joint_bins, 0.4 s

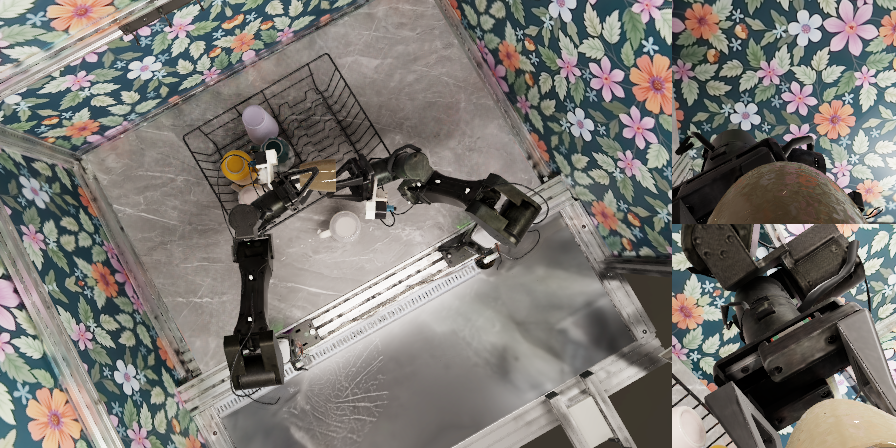R joints 27 96 37 78 -54 -47, 292 -11 256, 15 97 19, 45 -23 86, 42. L joints -21 94 54 43 62 -95, 334 12 277, 11 -99 0, 4 1 100, 67. Camera 170 44 1216, 5 -2 -100, -48 -87 0

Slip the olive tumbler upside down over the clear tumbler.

128 128 128 128 127 128 111 127 128 128 129 127 128 69
